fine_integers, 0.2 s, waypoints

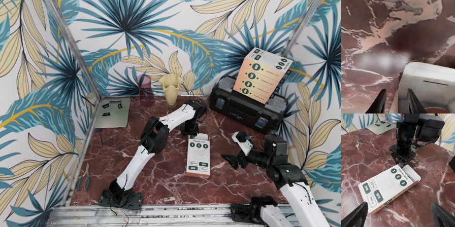R 214 -167 208, 51 69 -51, 81 -59 0, 89. L 352 7 35, -12 2 -99, 18 -98 -4, 29. Camera -135 55 883, 61 6 -79, 10 -100 0
21442,-16715,20778,-21387,-10788,-12204,8884,35162,654,3523,-30934,-2910,1787,2929

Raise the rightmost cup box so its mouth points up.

21440,-16712,20778,-21385,-10789,-12202,8980,35411,464,2850,-31294,-2777,1792,2994
